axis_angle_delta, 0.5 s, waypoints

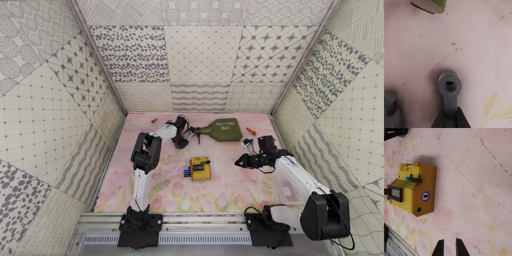R 249 -184 126, 24 60 -76, 17 -80 -58, 14. L 432 118 16, 17 -19 -97, -74 -67 0, 13. Camera -128 62 882, 63 0 -77, 0 -100 0

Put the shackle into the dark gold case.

right position: 0.0 0.0 0.0; rotation: -0.17 -0.79 0.59 0.7; gripper: 1.3
left position: -2.1 0.0 4.3; rotation: 0.11 0.04 -0.99 11.5; gripper: 0.0
